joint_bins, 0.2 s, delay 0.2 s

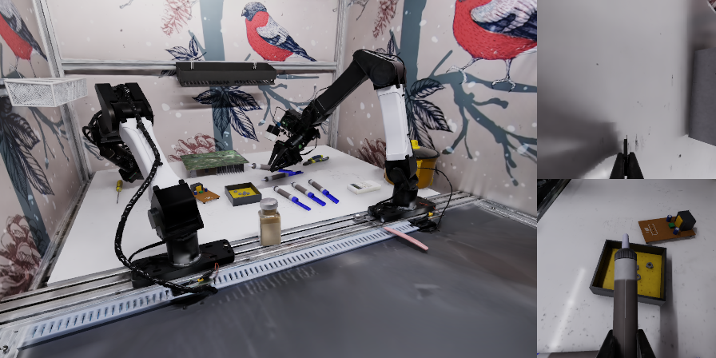R joints 26 106 62 -23 -51 -61, 286 -22 88, -12 82 -57, 99 15 0, 18. L joints 17 142 112 -43 42 2, 534 352 22, 39 -57 -72, 2 -78 62, 4. Camera -511 336 390, 85 -37 -37, -40 -92 0

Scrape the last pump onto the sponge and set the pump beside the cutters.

128 128 128 128 128 128 0 128 129 131 125 129 130 37
